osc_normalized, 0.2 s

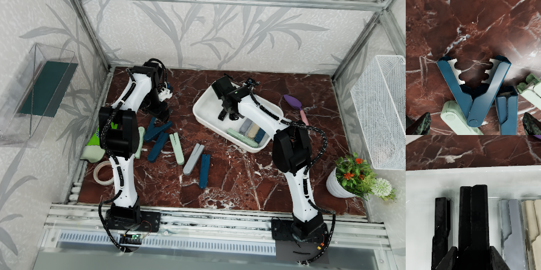R 476 -81 98, 55 -27 -79, -52 -85 -7, 30. L 408 267 87, -2 0 -100, -48 -88 1, 94. Camera -134 45 950, 47 2 -88, 6 -100 1

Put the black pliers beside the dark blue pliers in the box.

[0.012, 0.016, -0.071, -0.007, 0.024, 0.014, 0.61, 0.029, 0.000, -0.066, 0.000, -0.036, -0.011, -1.00]
